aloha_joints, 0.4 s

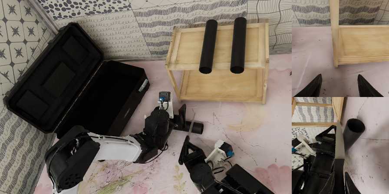R joints 48 109 24 72 14 92, 312 -30 65, 83 51 -24, -19 -14 -97, 19. L joints -38 123 61 38 -28 -13, 470 35 50, 91 -13 -38, -13 -99 4, 61. Camera 0 -205 866, 50 36 -79, 19 -93 -30
[-0.661, 2.151, 1.072, 0.656, -0.484, -0.226, 0.65, 0.832, 1.902, 0.411, 1.260, 0.250, 1.601, 0.20]

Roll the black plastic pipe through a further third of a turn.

[-0.657, 2.176, 1.054, 0.615, -0.465, -0.238, 0.65, 0.799, 1.943, 0.466, 1.213, 0.253, 1.615, 0.00]
